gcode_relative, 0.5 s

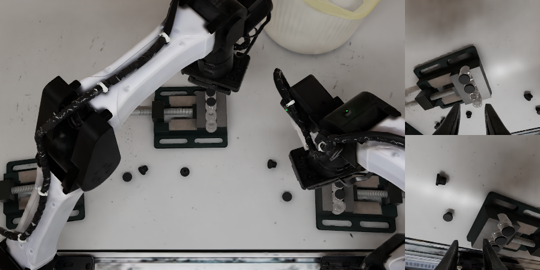R 168 -190 89, -1 -2 -100, 30 -95 2, 28. L 330 -16 116, 3 -3 -100, -36 -93 2, 28. Camera -34 3 878, 33 1 -94, 0 -100 -1

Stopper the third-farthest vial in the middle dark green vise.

T1 G91 G1 X-23.3 Y30.1 Z-41.6 A-0.2 B0.0 C10.8 S28.3
T2 G91 G1 X-41.9 Y46.2 Z4.7 A0.4 B0.2 C-3.3 S28.4
